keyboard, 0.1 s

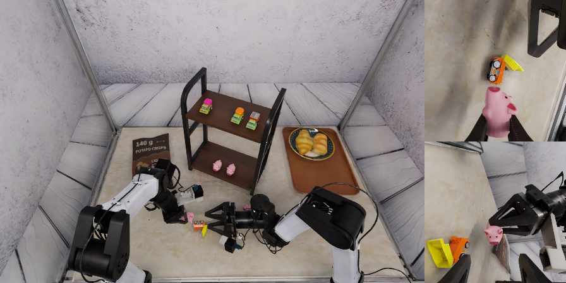R -8 797 360, -99 15 5, -13 -94 30, 54. L -100 810 376, 42 90 -9, 33 -24 -91, 18. Camera 893, 0 74 67, 100 0 0

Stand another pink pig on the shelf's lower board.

R> x1 L> d2 r1 w1 x1
